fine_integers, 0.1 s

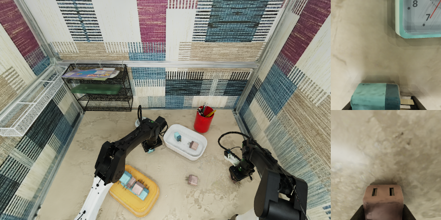R 242 -399 30, -2 0 -100, 37 -93 -1, 41. L 420 48 19, 11 8 -99, 47 -88 -2, 60. Camera -44 -18 840, 69 -2 -73, -2 -100 1
24240,-39865,3005,-30798,-5901,281,4056,42037,4846,1892,-29925,-7464,-1927,6034

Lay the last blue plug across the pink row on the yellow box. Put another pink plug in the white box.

23280,-39158,7254,-30867,-5547,182,0,41094,5272,4526,-29923,-7463,-1927,1950
